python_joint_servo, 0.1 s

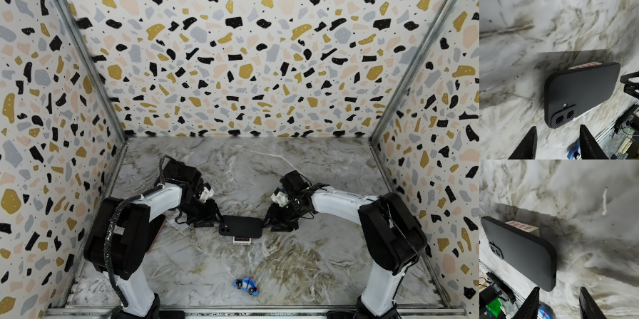R joints 29 106 63 -32 -31 35, 284 -52 46, -4 56 -83, -5 -83 -56, 39. L joints -15 101 60 -40 33 -18, 292 129 62, -1 -57 -82, 0 -82 57, 39. Camera -138 62 889, 65 -1 -76, 0 -100 1
right.servo_j([0.509, 1.856, 1.094, -0.554, -0.545, 0.605])
right.gripper.move(0.039)
left.servo_j([-0.268, 1.764, 1.041, -0.690, 0.573, -0.319])
left.gripper.move(0.039)

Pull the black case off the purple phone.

right.servo_j([0.513, 1.831, 1.111, -0.559, -0.536, 0.590])
right.gripper.move(0.040)
left.servo_j([-0.267, 1.762, 1.038, -0.691, 0.573, -0.318])
left.gripper.move(0.040)
